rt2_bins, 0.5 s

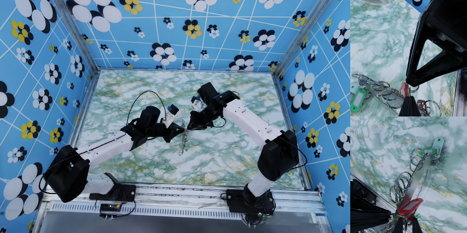R 265 -34 158, -8 53 -84, 21 -82 -53, 10. L 252 7 159, 26 -84 -48, -78 -48 41, 1. Camera -115 12 918, 50 3 -87, 5 -100 -1

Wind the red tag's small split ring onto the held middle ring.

0 128 128 128 128 128 129 231 128 128 128 129 127 129 255
